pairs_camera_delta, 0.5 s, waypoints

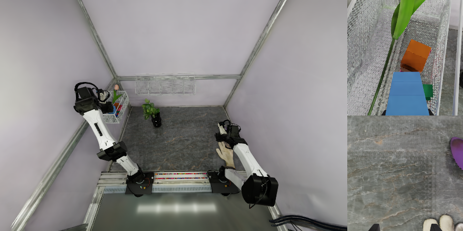R 372 163 846, -6 0 100, 99 -8 6, 49. L -437 -48 694, -14 -4 99, 97 -19 13, 31. Camera 900, 0 -63 -78

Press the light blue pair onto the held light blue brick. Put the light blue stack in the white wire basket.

R: position x=+0 y=+0 z=+0 rotation rx=+0.2 ry=-0.1 rz=-0.4 grip=+2 | L: position x=+0 y=+3 z=+0 rotation rx=+0.5 ry=+0.1 rz=-0.2 grip=+12
